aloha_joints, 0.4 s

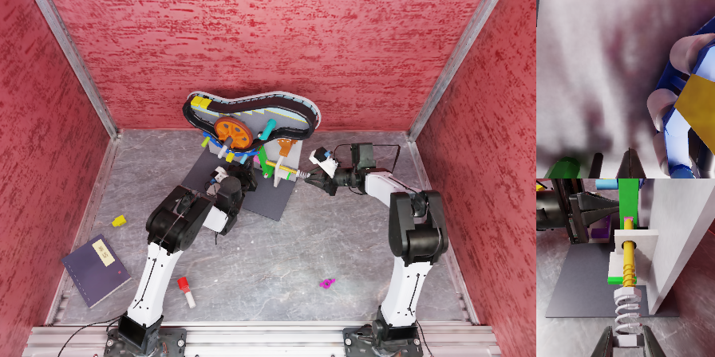R joints 4 116 75 -10 -52 -44, 464 -142 112, 34 81 -49, 92 -38 0, 22. L joints -28 136 66 69 -13 -111, 533 51 102, 96 -30 0, 10 33 94, 0. Camera -132 21 962, 57 -3 -82, -1 -100 3
[-0.494, 2.366, 1.157, 1.203, -0.218, -1.934, 0.00, 0.073, 2.025, 1.314, -0.178, -0.913, -0.767, 0.25]

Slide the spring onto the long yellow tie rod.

[-0.495, 2.366, 1.157, 1.203, -0.218, -1.934, 0.00, 0.089, 2.036, 1.320, -0.156, -0.892, -0.749, 0.00]
